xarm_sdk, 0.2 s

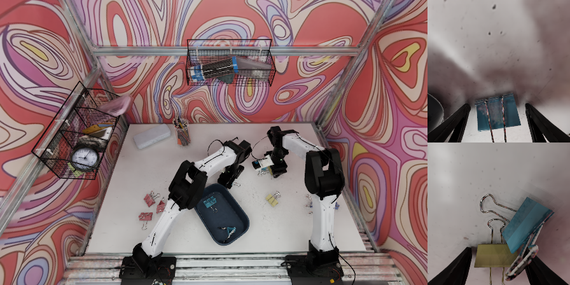R 415 -230 17, 0 0 -100, 98 22 0, 71. L 352 -17 14, 0 -1 -100, 82 -57 1, 78. Camera -124 63 884, 64 0 -77, -1 -100 0
right.set_servo_cartesian([415.3, -230.2, 16.9, 179.9, 0.1, 102.4])
right.set_gripper_position(644)
left.set_servo_cartesian([351.9, -17.5, 13.8, 179.6, 0.3, 55.0])
left.set_gripper_position(704)

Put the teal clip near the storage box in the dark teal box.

right.set_servo_cartesian([415.3, -230.2, 16.9, 180.0, 0.1, 102.4])
right.set_gripper_position(650)
left.set_servo_cartesian([351.9, -17.3, 16.0, 179.3, 0.7, 54.9])
left.set_gripper_position(699)
